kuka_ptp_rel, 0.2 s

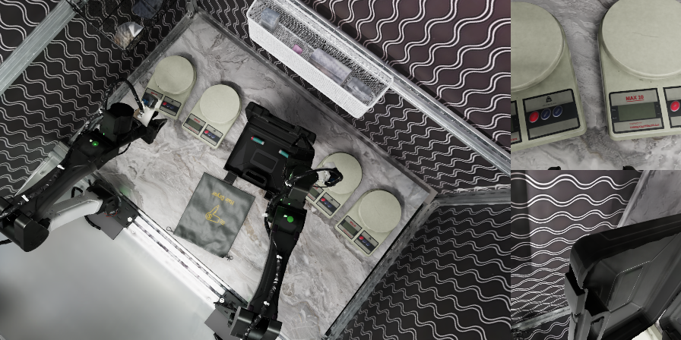R joints 20 108 93 -14 -6 86, 525 -90 237, 77 41 -49, -43 -24 -87, 82. L joints 4 67 45 -23 3 3, 336 321 152, 70 1 -71, 1 -100 0, 35. Camera 309 -103 1096, 10 8 -99, 64 -77 0

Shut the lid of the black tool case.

R: PTP_REL {A1 -0.15, A2 5.45, A3 6.57, A4 -0.49, A5 -0.14, A6 0.03}
R: GRIP(82.2)
L: GRIP(35.2)
